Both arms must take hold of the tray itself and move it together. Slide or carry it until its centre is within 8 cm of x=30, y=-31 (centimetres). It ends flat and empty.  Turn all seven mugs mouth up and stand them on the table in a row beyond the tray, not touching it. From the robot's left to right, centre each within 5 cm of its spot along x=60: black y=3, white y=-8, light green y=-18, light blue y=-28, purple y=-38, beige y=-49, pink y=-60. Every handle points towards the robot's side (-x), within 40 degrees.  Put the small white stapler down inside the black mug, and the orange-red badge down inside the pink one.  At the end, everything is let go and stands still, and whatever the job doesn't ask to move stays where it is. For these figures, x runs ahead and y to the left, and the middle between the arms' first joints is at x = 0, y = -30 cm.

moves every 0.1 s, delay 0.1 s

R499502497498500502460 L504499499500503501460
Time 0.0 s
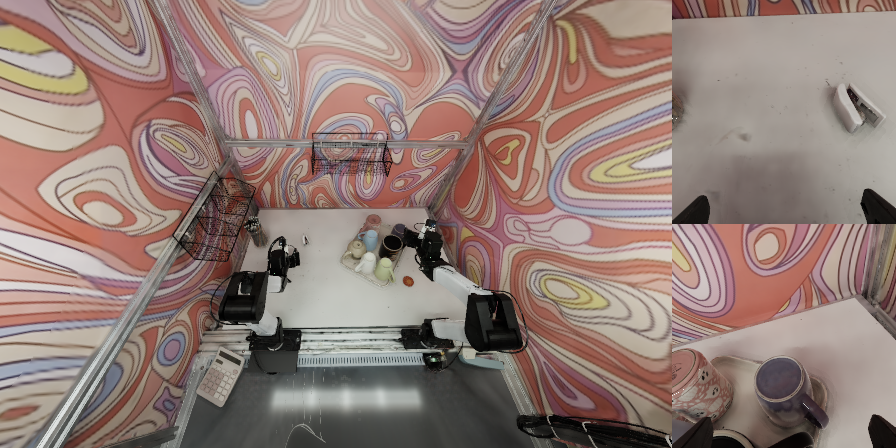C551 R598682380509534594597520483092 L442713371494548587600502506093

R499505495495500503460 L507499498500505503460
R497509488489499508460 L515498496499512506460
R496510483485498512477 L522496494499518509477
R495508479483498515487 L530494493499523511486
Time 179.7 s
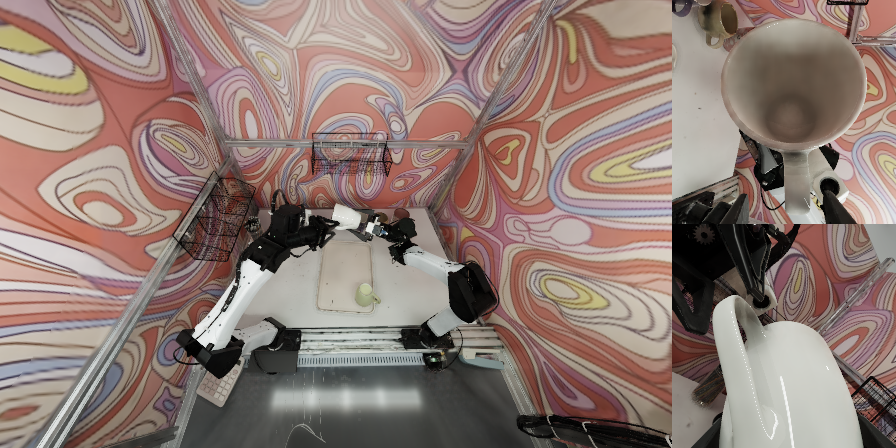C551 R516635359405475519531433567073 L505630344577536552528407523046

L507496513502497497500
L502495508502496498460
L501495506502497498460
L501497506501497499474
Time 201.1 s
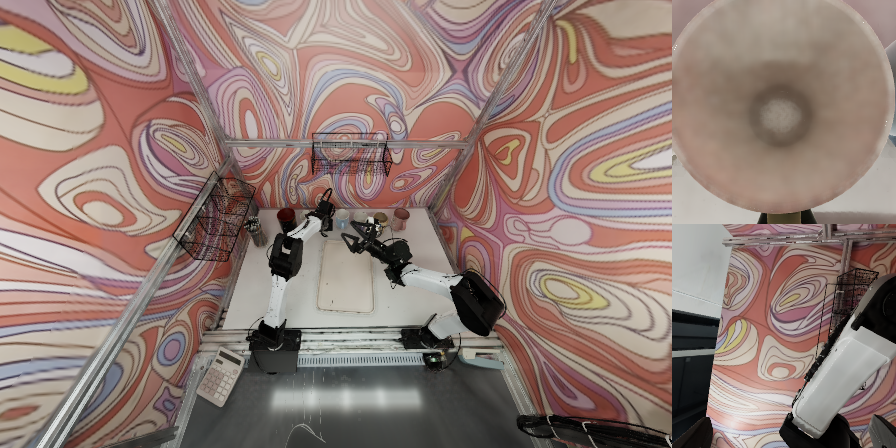C551 R513639351417465543468594514093 L488711410500584554600500500012

L503506504503499499490
L504502505503500499490
L504499505504500498490
L504498505504500498490
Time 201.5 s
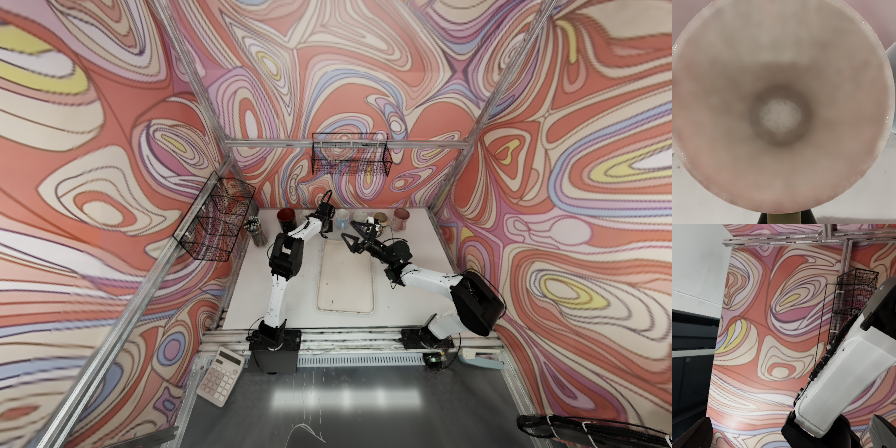C551 R513639351417465543468594514093 L487713410499584554600501500012

L504498504504499498490
L504498504503499499490
L503498503
L503497502
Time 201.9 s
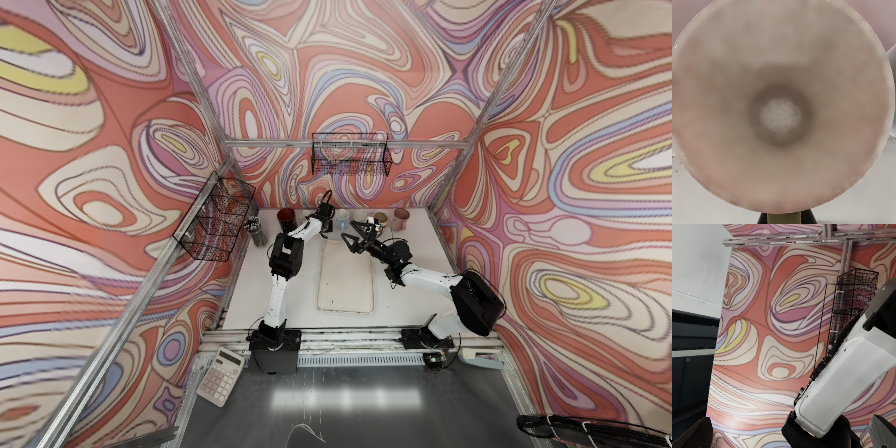C551 R513639351417465543468594514093 L488713410500584555600500500012

L503498501
L502499500
hold
hold
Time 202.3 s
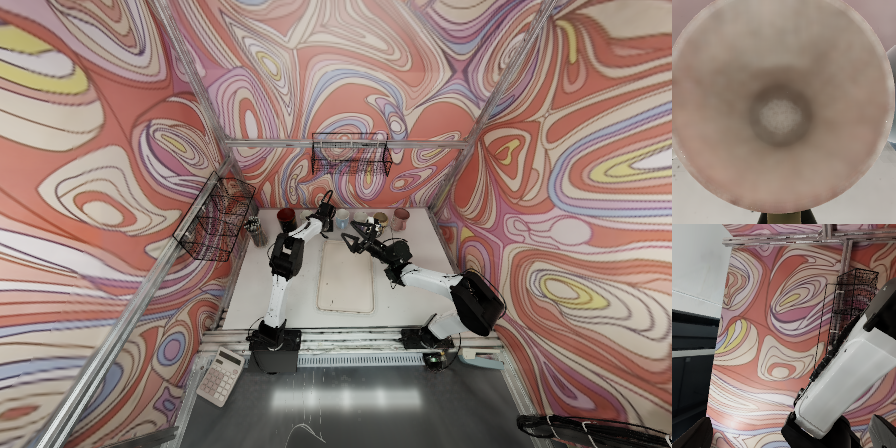C551 R513639351417465543468594514093 L489713411500583556600500500012

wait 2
L500501500
L500503500499500501490
L501506500
L501509500498500502490
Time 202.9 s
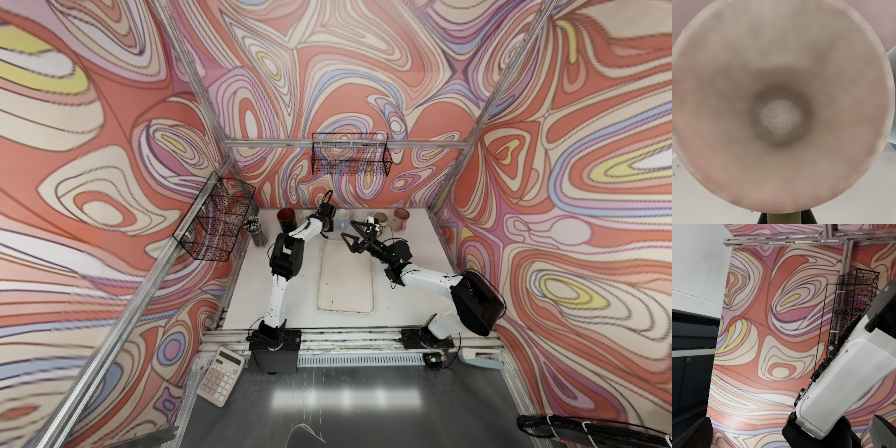C551 R513639351417465543468594514093 L489713411500583556600500501012

L501509500
L501507500
L501507500
L501507500
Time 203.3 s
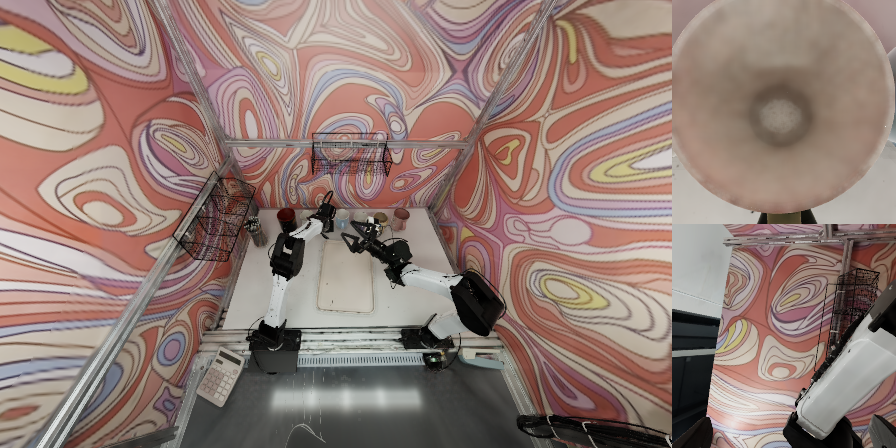C551 R513639351417465543468594514093 L489714411499583556600501501012

L501507500
L501507500
L501506499
L501506498
L500506497
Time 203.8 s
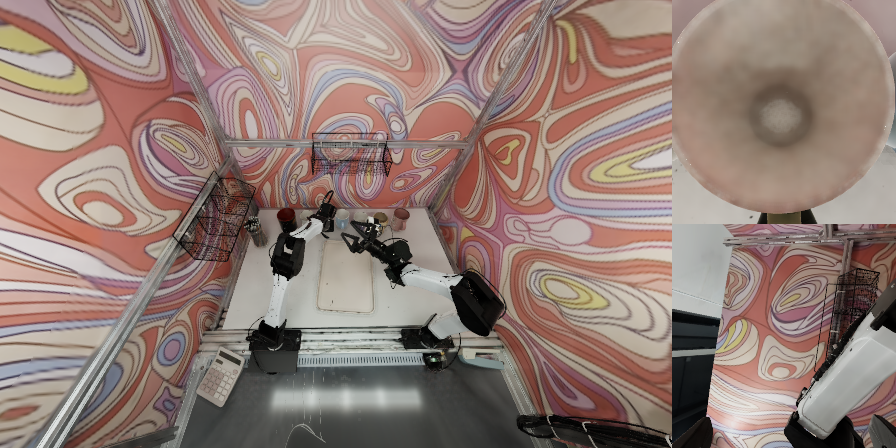C551 R513639351417465543468594514093 L489714412499582557600501501012

L500506496497501501490
L499506495497501501490
L499506495497501501490
L499506495
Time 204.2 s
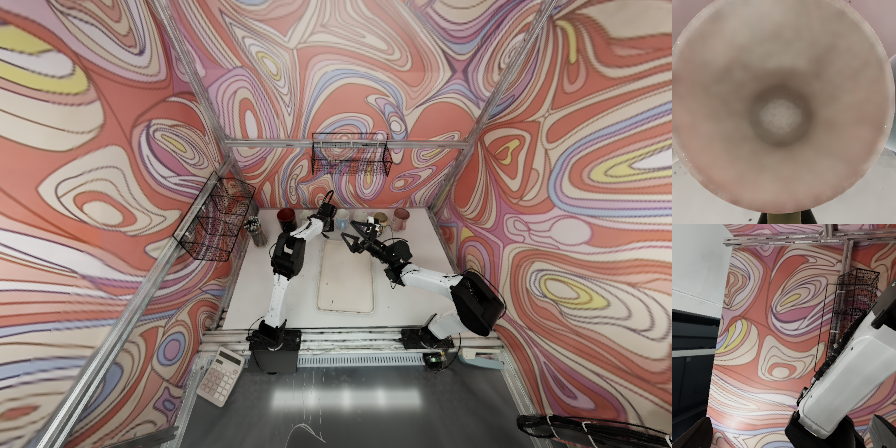C551 R513639351417465543468594514093 L489714412499582557600501501012

L499506495
L499505495
L499505495
L499505495498501501535
L499505495498501501535
L500504496498501501525
hold
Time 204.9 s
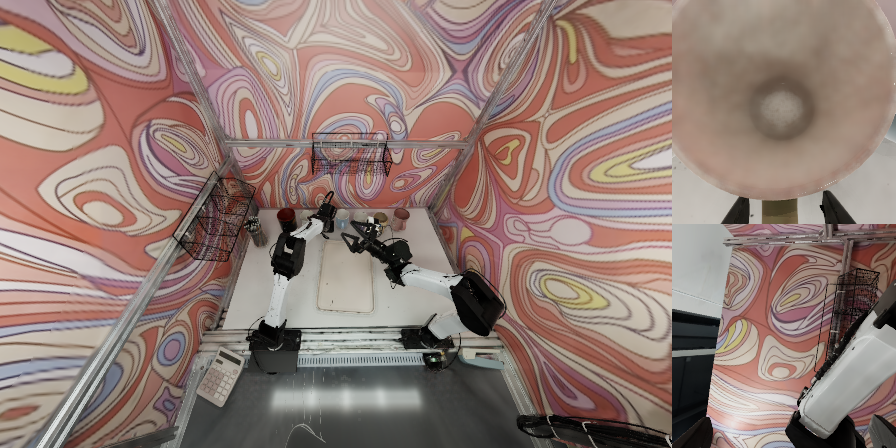C551 R513639351417465543468594514093 L488715411498583555600502501045

L501491498
L502483496
L502466489
L501448483
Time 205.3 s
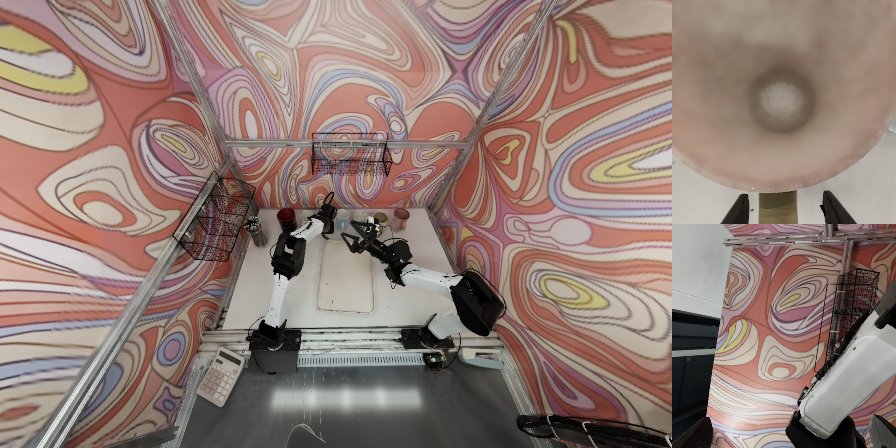C551 R513639351417465543468594514093 L489716410497585553600503500046

L501430480504499498500
L500417479506498497500
L499425482506498497500
L498437487505497498500
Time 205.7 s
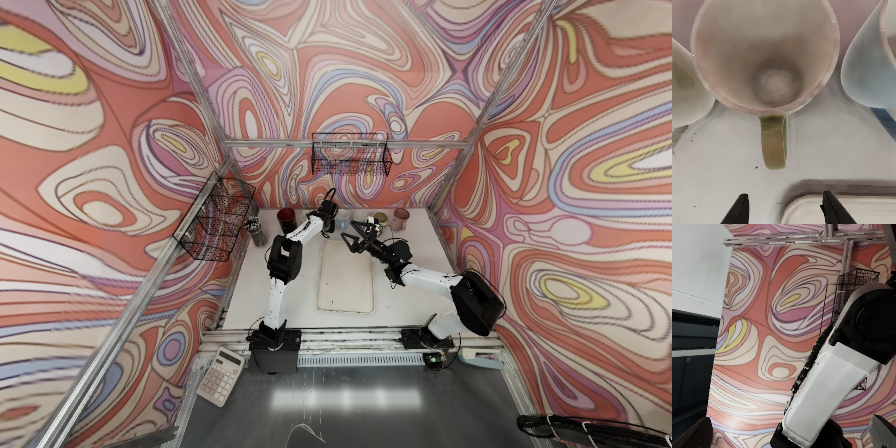C551 R513639351417465543468594514093 L490703403498585552600504498046

L497456493504497498500
L496469497504497499500
L496475499504497499500
L497474501506497498500
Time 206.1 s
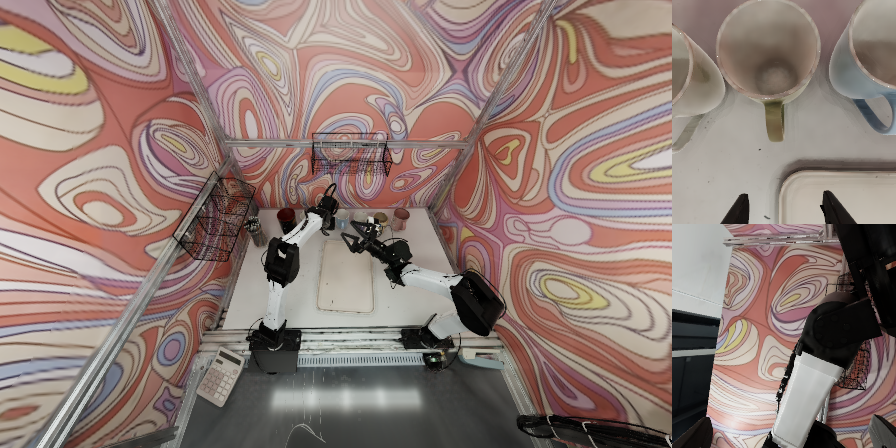C551 R513639351417465543468594514093 L490697400498586551600504498046

L498473503507497498500
L498472504507497498500
L498474504507497498500
L499480504505498498500
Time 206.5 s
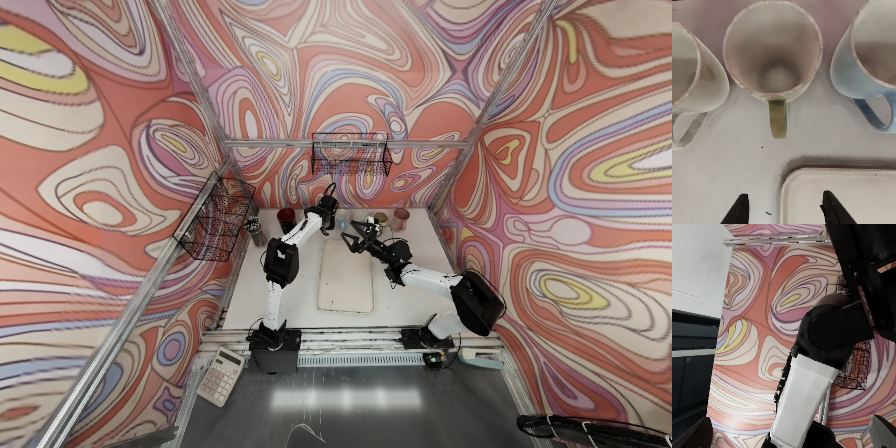C551 R513639351417465543468594514093 L490695400498586551600504499046

L500488503503499499500
L500497502
L500503501
L500504500
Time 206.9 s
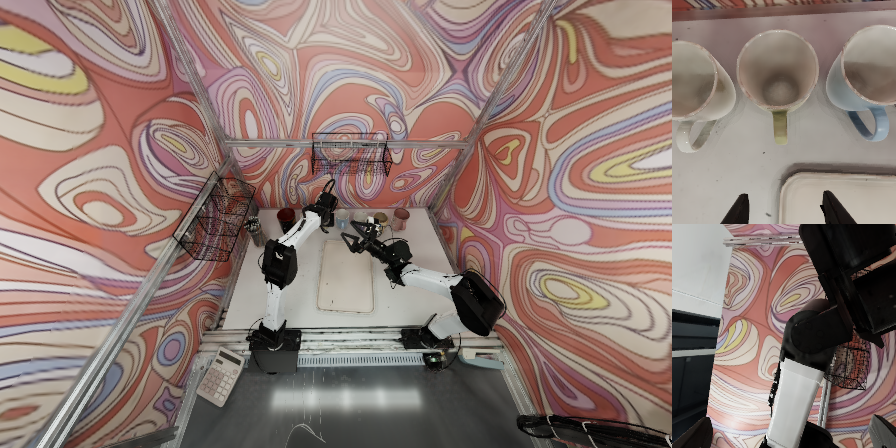C551 R513639351417465543468594514093 L489689401498583556600502501046

L500504500
L500504500
L500503500
L500503500
